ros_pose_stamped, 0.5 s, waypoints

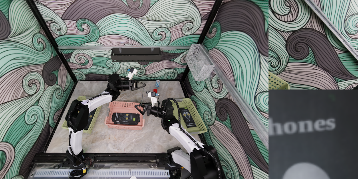R 273 -91 248, 41 91 -8, 60 -34 -72, 93. L 370 -124 340, -7 -99 11, -65 13 74, 58. Camera -133 -66 883, 65 1 -76, 0 -100 -1
right_pose: {position: {x: 0.2733, y: -0.0912, z: 0.2481}, orientation: {x: -0.726, y: -0.122, z: -0.378, w: 0.561}}
right_gripper: {position: 0.0929}
left_pose: {position: {x: 0.3697, y: -0.1238, z: 0.3401}, orientation: {x: 0.614, y: -0.259, z: 0.238, w: 0.707}}
left_gripper: {position: 0.0577}

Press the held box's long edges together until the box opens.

right_pose: {position: {x: 0.2777, y: -0.0947, z: 0.2546}, orientation: {x: -0.716, y: -0.111, z: -0.395, w: 0.565}}
right_gripper: {position: 0.0938}
left_pose: {position: {x: 0.3679, y: -0.1237, z: 0.3397}, orientation: {x: 0.613, y: -0.262, z: 0.233, w: 0.708}}
left_gripper: {position: 0.0509}
